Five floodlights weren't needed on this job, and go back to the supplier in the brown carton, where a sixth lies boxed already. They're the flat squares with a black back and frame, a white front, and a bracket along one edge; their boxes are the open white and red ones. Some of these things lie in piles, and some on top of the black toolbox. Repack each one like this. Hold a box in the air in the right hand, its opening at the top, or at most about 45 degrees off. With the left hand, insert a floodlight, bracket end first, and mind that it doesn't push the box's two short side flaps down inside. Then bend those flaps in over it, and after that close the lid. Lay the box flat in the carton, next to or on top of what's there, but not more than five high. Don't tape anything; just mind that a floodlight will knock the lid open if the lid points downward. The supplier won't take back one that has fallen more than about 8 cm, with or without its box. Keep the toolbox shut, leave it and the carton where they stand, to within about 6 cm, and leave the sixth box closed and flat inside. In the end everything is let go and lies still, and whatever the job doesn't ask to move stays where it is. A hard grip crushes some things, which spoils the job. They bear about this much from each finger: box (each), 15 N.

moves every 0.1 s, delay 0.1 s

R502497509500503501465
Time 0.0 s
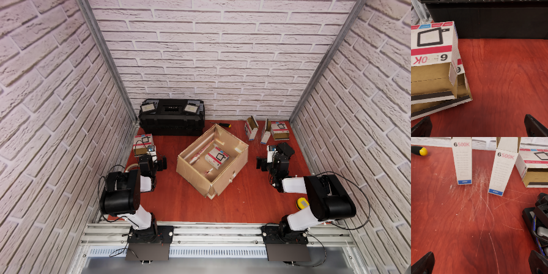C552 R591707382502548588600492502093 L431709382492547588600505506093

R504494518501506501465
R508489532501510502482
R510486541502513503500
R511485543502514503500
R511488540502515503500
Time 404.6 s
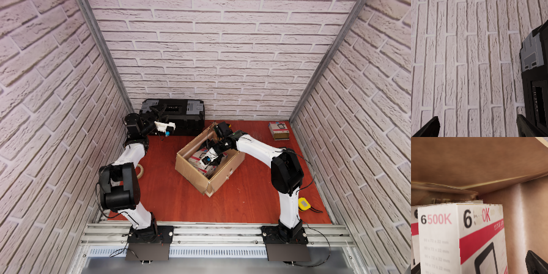C552 R500691370431572496440445558087 L454643410558497581496600506077

R513515491493500489500
R512514493495500491500
R510512494496500492500
R509511496497500493500
R508511496497501493500
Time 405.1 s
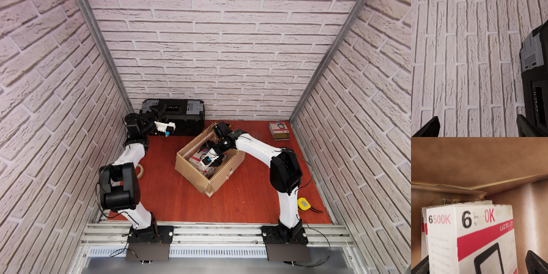C552 R502693369434575493437450560087 L454643410558497581496600506077

R507510497498501494500
R506507498499500496500
R503503499
hold
hold
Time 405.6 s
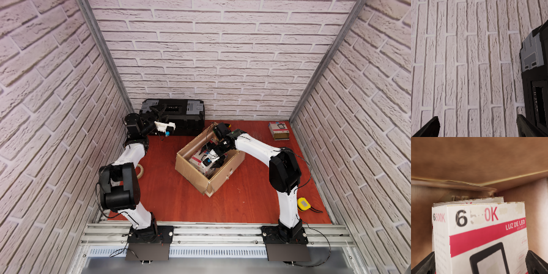C552 R504695368438578492435455561087 L454643410558497581496600506077

hold
R499498501
R499499501
hold
R499499501
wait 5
R499487501498500499500
R499476500497500497500
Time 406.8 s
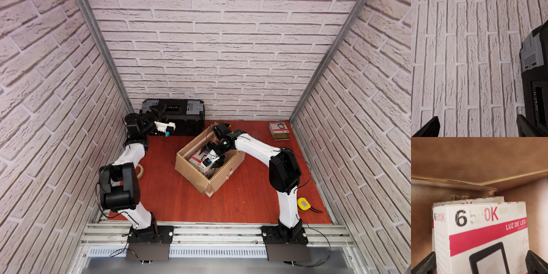C552 R503695368438578492435454561087 L454643410558497581496600506077

R499464501500500500500
R503462497502500503500
R505471494505500508500
R505468495511500513500
R502463497516500519500
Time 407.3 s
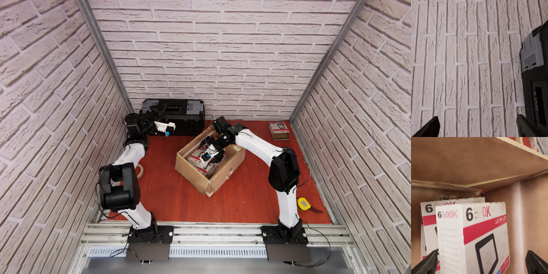C552 R502686369435576496437449558087 L454643410558497581496600506077

R499459502519500523500
R497461507520500524500
R497463510520500524500
R496470508515500518500
R497475506510500513500
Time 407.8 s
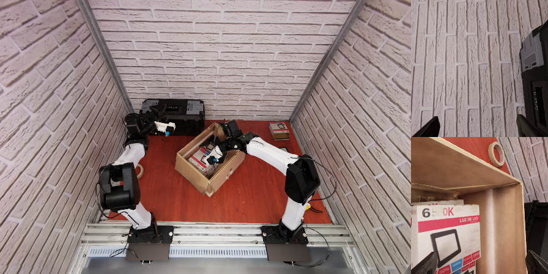C552 R502677370419558510451425544087 L454643410558497581496600506077

R498479503506501508500
R501485500503501506500
R503489497501501504500
R504489497500501503500
R504490497
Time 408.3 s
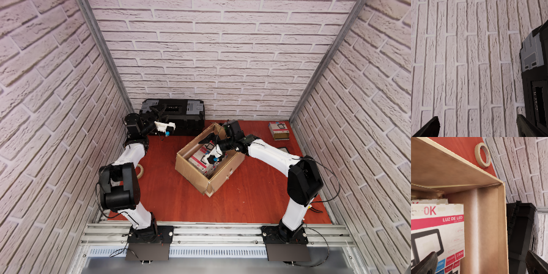C552 R501674371416552513456419540087 L454643410558497581496600506077

R503494499
R502499499
R501504500
R500504500
R500503500
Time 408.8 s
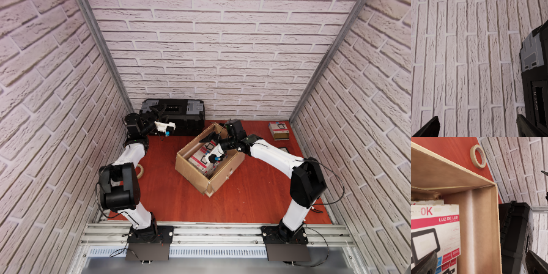C552 R501671371415551513458419540087 L454643410558497581496600506077

R500503500
R500503500
R500503500
R500503500
R500503500
R500503500
R500503500
R500503500
R500503500
R500503500
R500503500
R500502500
R500502500
R502492500501500501500
R504481499502500502500
R510459499503501504500
R516436498505502506500
R533420504500510506506
R548417507494516504506
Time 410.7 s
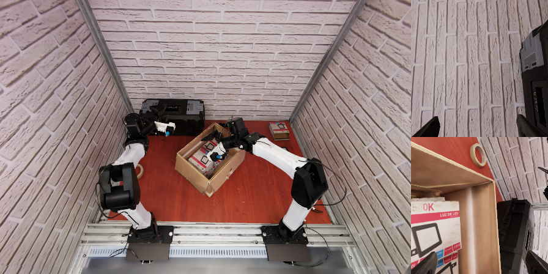C552 R506663372415550516460418542090 L454643410558497581496600506077

R561436510484523502500
R567460510477527500500
R568490508472529499500
R567505509471531499500
R567517510472532499500
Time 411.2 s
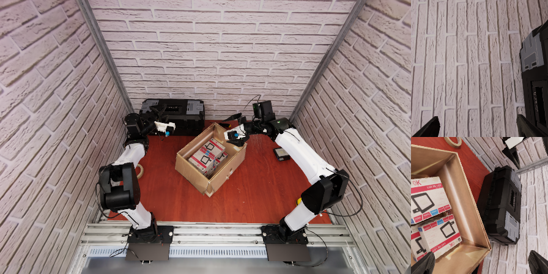C552 R531648380423555532481431570092 L454643410558497581496600506077

R568523511474532499500
R567532511475532500500
R566537511476532501500
R564539512478532502500
R563538514480533502500
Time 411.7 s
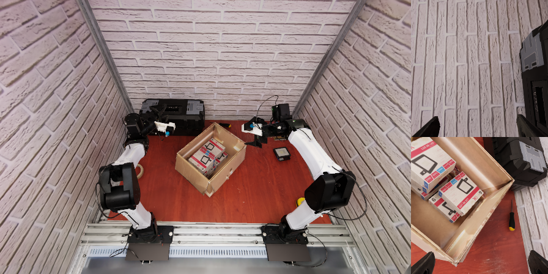C552 R559663386438568540515460590092 L454643410558497581496600506077

R563538516481533502500
R563541519481533503500
R563545522481533503500
R564547522481534503500
R563545522482534504500
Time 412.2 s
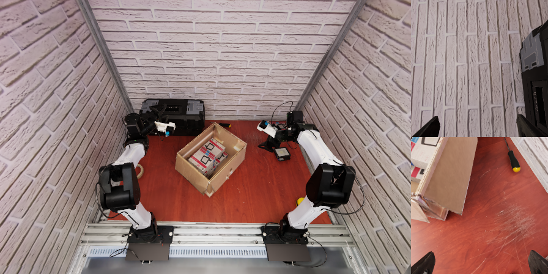C552 R584680391454577543555487583092 L454643410558497581496600506077

R564544521482534504500
R565542522483534504500
R566539524484534503500
R566536525486535503500
R566536524486535503500
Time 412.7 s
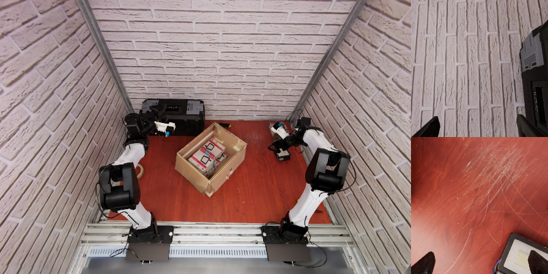C552 R609699398466586539585510552092 L454643410558497581496600506077

R557531520488531502500
R548526517489526502500
R528513510493517500500
R514503506496509499500
R505498501498504499500
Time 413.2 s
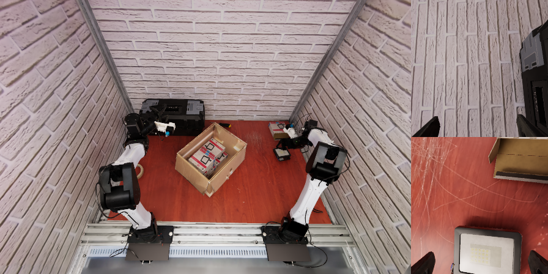C552 R625710403474590536596519522092 L454643410558497581496600506077

R503496502
R503497502
R503497503
R503497503
R502499501
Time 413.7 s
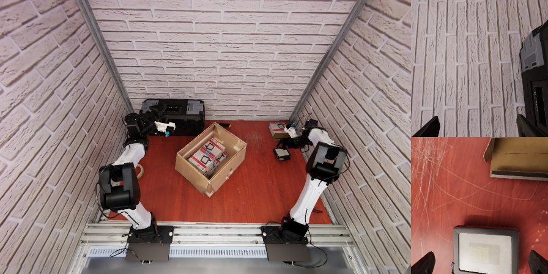C552 R625709403476590536596518521092 L454643410558497581496600506077

hold
R500503499
R499503499
R499502500
hold
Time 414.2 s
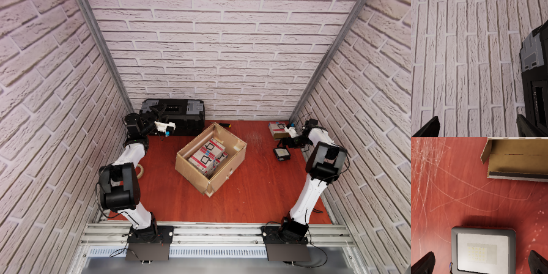C552 R626709403476590536596518520092 L454643410558497581496600506077

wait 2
R500506500
R500513500
R500517500
R499519499
R500517500
R500511501
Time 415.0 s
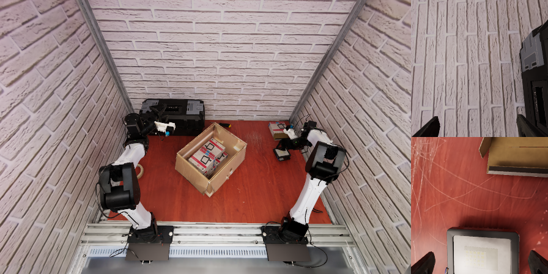C552 R625714403476591535596518520092 L454643410558497581496600506077

R501509502
R500509501
R500512501
R500514500
R499511500
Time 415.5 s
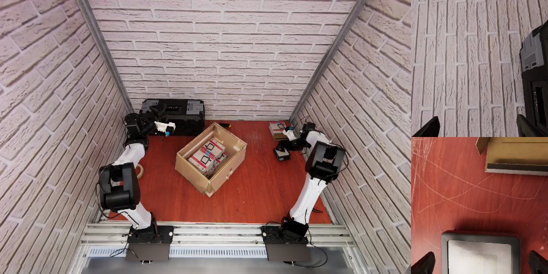C552 R626717403476590535596518520092 L454643410558497581496600506077

R499507500
R500504500
R500503500
R500503500
R499503499
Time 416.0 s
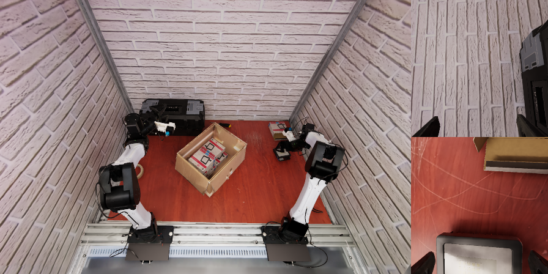C552 R626718403476590536596518520092 L454643410558497581496600506077

R499502499
hold
hold
hold
R497499500
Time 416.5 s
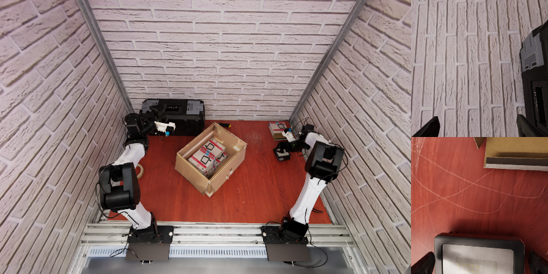C552 R626719403476590536596518520092 L454643410558497581496600506077

R495499499
R493499499
R492496499
R493496500
R494496500
